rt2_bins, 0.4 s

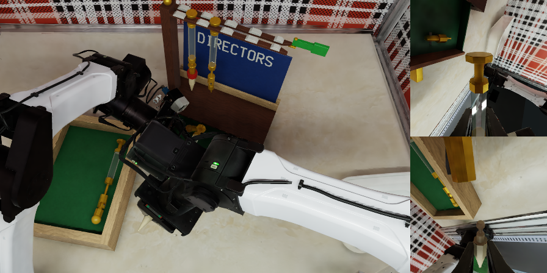R 159 71 164, -3 45 -89, -56 -74 -36, 13. L 309 12 122, -40 -82 -41, 7 -47 88, 14. Camera -6 0 755, 47 -4 -88, -2 -100 3

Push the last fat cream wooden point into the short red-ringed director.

0 140 121 123 129 128 132 230 127 128 129 128 128 127 255
